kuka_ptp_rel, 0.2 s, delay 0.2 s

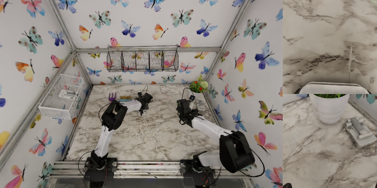R joints 21 78 43 -11 42 32, 350 -290 147, 72 -43 -53, -51 -86 1, 90. L joints -37 127 88 -25 -24 -42, 445 60 19, 57 10 -82, 18 -98 1, 64. Camera -148 28 881, 65 3 -76, 3 -100 -2

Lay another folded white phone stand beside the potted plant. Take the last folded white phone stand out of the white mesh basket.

R: GRIP(90.5)
L: PTP_REL {A1 0.01, A2 0.12, A3 0.28, A4 -0.04, A5 -0.01, A6 0.01}
L: GRIP(89.8)
